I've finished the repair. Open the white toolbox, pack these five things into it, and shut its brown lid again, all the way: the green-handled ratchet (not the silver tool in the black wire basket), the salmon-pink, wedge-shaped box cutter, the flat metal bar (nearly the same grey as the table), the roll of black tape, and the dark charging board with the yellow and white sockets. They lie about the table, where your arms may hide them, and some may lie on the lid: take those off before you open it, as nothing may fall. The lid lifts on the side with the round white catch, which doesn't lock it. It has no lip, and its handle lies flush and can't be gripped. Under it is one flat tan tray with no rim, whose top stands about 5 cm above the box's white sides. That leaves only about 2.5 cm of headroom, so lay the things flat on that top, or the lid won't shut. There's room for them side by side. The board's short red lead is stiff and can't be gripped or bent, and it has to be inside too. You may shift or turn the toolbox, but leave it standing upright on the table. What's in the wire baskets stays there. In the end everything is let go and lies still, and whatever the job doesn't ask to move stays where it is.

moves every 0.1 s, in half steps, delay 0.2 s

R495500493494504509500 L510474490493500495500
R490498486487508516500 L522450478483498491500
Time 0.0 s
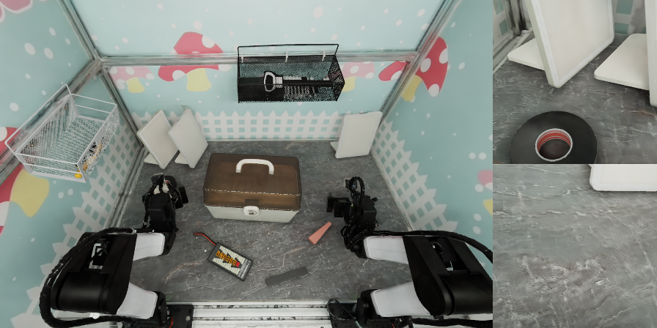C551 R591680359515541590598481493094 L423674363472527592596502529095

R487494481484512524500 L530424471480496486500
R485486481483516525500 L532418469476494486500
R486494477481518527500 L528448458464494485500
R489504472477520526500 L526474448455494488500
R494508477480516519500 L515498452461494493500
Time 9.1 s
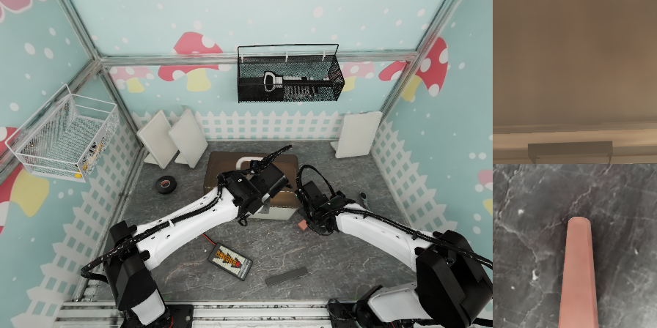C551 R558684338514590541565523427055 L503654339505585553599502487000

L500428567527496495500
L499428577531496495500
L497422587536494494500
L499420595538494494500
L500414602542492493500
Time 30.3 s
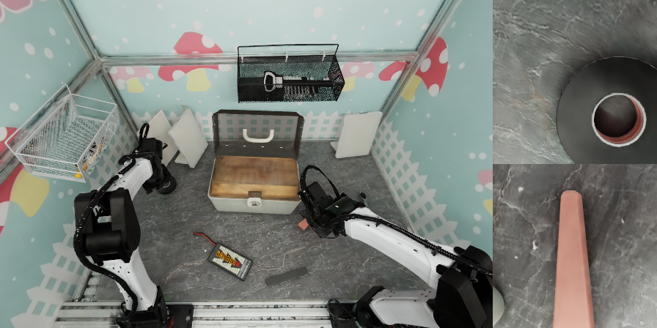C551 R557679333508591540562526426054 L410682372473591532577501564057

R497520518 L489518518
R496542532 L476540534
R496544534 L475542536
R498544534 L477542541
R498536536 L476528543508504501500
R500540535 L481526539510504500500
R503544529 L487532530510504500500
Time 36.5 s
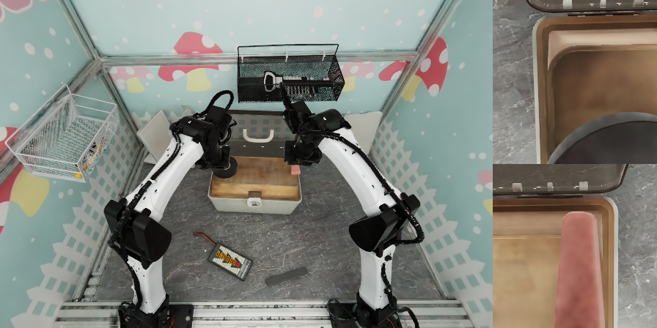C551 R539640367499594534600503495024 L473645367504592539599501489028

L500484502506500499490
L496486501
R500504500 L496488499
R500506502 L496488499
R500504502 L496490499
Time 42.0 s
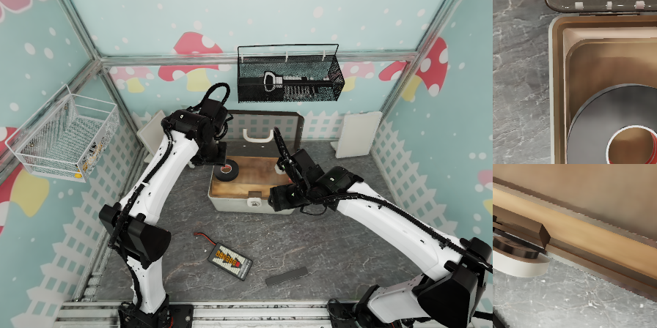C551 R523653334465588532590523537066 L468638362501592538600502492053

R454514461531470508514 L424472434503486494508
R454512463531470508507 L430476439503486494505
R454514463531470510513 L431474441503486494508
R452514463533470510513 L431474441505486495508
R452514463532470512507 L432478439503486494500
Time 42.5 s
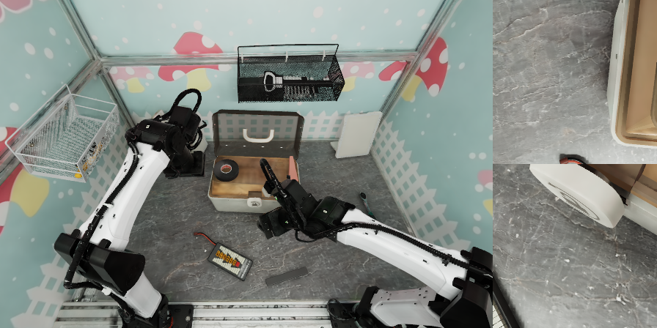C551 R516663322458584533581519556085 L453636350498593536600500503064

R452516463532470512500 L430480435501486496500
R450514463532470514500 L430480435501484496500
R450514463532472516500 L433484433499484496500
R448514462532472516500 L456486448500490498500
R447512464531472518500 L480486466
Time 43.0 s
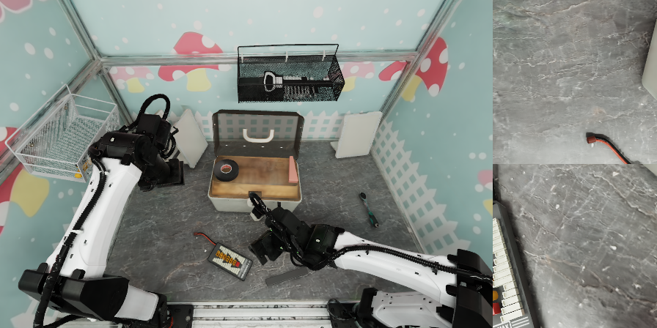C551 R509674311450580532567513573092 L438634340495593535599499516068

R449510469529474517500 L497488481
R459502481524482514500 L499490486
R462502485522486512500 L500490488
R466500488520488512500 L500490488
R470504487518488511500 L500490488
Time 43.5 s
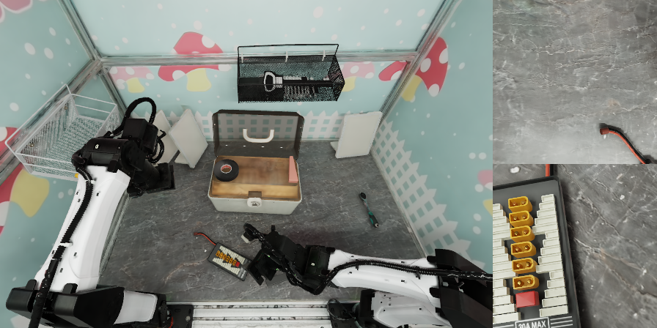C551 R503681303441574532555508583092 L436634337495594535598499519068

R476504488517488509500 L500490490
R479500490515490509500 L499494494
R479496492515492509500
R481496493513492508500
R483498491513492506500
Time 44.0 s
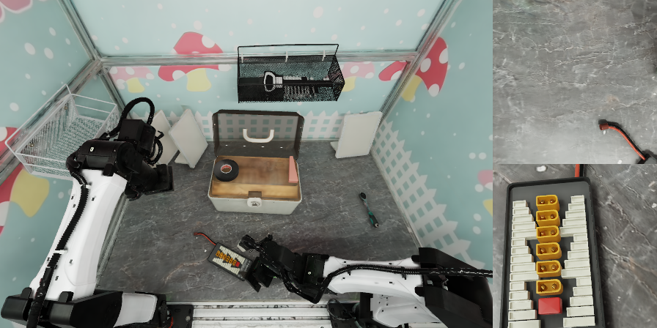C551 R500684300437571532549505587092 L436633335496593536598498518068

R483500491511492506500
R485498491511494506500
R489494496509496506500
R490490498509498506500
R492488501508498503500
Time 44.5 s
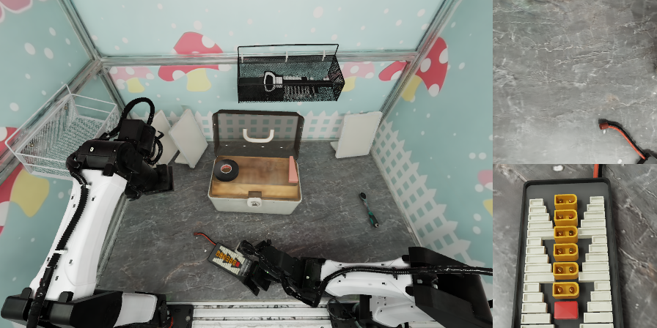C551 R499686298434569531545503589092 L436633335496593536598498518068

R494492501508500503500
R494492501508500503500
R496494501506500503500
R498496502
hold
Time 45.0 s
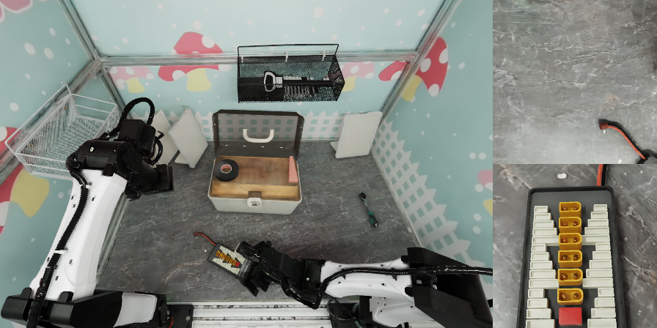C551 R498685298433567533545502589092 L436633335496593536598498518068

hold
hold
hold
R474506510
R446512521
R437510525
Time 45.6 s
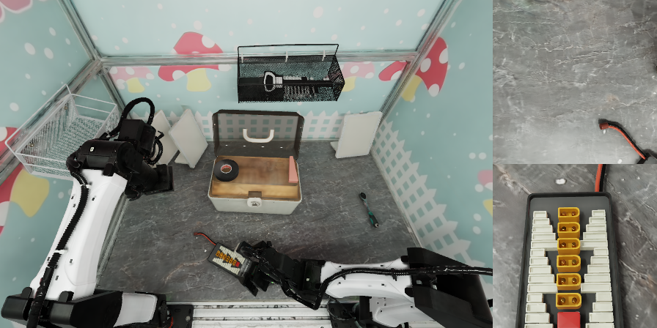C551 R498685299433567533545501589092 L436633335496593536598498518068

R425498531501498506500
R423492535503498509500
R439508526501498508500
R463522516501498506500
R486524510
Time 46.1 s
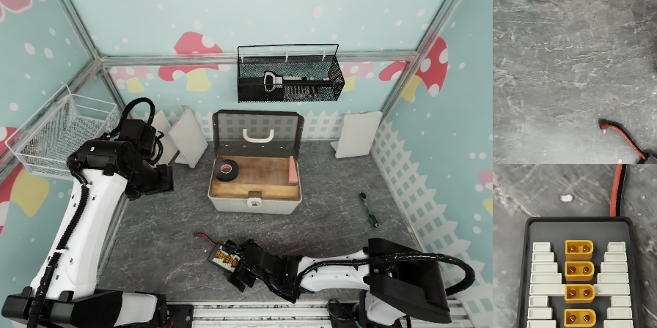C551 R485692303435568533544499590092 L436633335496593536598498518068

R492520509499500506500
R497514506
R499514506
R499508506
R499504506
